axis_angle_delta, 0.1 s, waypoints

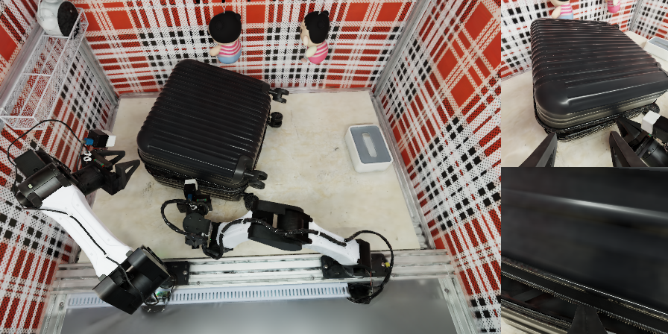R 255 180 124, 100 4 1, 4 -100 -2, 0. L 226 317 318, 74 -52 -43, -58 -81 0, 47. Camera -166 17 930, 50 -1 -86, -4 -100 -1

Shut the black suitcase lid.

right position: -0.4 0.8 -2.4; rotation: -0.80 -0.02 0.59 4.3
left position: 0.0 0.0 0.0; rotation: -0.49 0.83 -0.26 0.6; gripper: 4.8
